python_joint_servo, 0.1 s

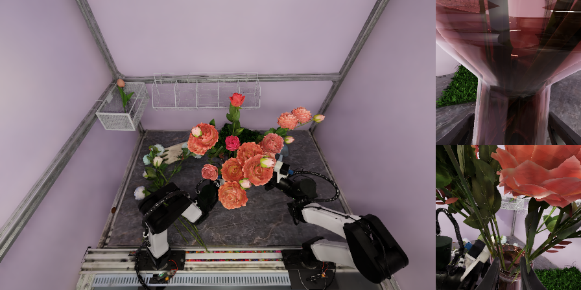R joints 21 73 20 73 -38 6, 276 -88 276, 47 84 27, 85 -51 12, 24. L joints -47 105 28 74 -13 -1, 332 13 122, 84 -54 -7, -54 -84 0, 80. Camera -121 60 878, 65 0 -76, 0 -100 -1
right.servo_j([0.374, 1.267, 0.356, 1.276, -0.671, 0.106])
right.gripper.move(0.024)
left.servo_j([-0.812, 1.831, 0.485, 1.289, -0.232, -0.015])
left.gripper.move(0.080)

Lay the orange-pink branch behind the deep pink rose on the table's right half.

right.servo_j([0.400, 1.216, 0.340, 1.319, -0.588, 0.109])
right.gripper.move(0.023)
left.servo_j([-0.802, 1.842, 0.468, 1.353, -0.260, 0.003])
left.gripper.move(0.039)
